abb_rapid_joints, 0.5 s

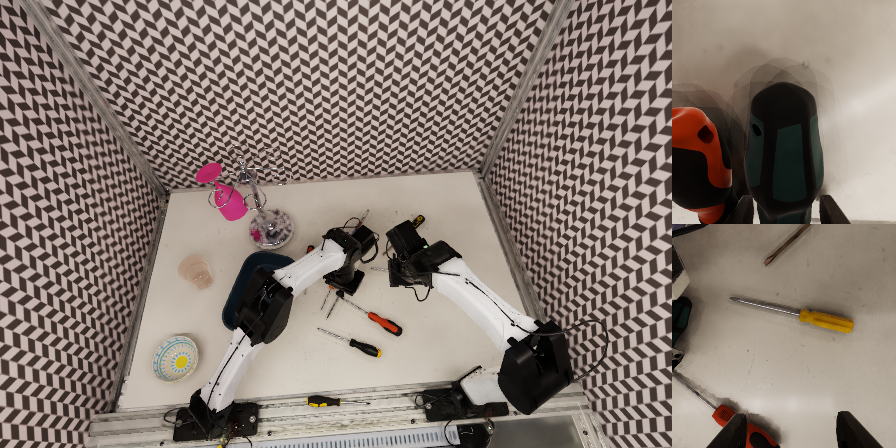R joints 26 82 66 -54 8 24, 295 -192 142, 35 0 -94, 0 -100 0, 50. L joints -46 139 118 -70 0 -15, 323 -31 16, -2 1 -100, -53 -85 0, 38. Camera -93 -8 993, 55 -1 -84, -7 -100 -3
T_ROB_R: MoveAbsJ [25.5,82.4,65.8,-54.3,8.2,23.8], vmax, fine, tool0;
T_ROB_R: g_MoveTo 49.7;
T_ROB_L: MoveAbsJ [-46.3,139.1,117.9,-69.5,0.1,-14.7], vmax, fine, tool0;
T_ROB_L: g_MoveTo 37.9;

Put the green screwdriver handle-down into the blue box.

T_ROB_R: MoveAbsJ [25.5,82.4,65.8,-54.2,8.2,23.8], vmax, fine, tool0;
T_ROB_R: g_MoveTo 50.0;
T_ROB_L: MoveAbsJ [-46.4,139.3,117.6,-69.1,0.1,-14.5], vmax, fine, tool0;
T_ROB_L: g_MoveTo 39.3;
